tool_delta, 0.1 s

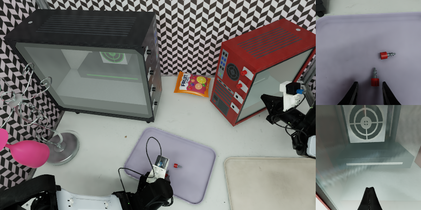R 344 574 471, -46 11 88, 89 2 46, 0. L -38 698 238, 30 64 71, 91 2 -40, 38. Camera 725, -6 78 62, 100 8 0

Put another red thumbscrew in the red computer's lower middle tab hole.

R500500500500500500500 L503507506497503500499
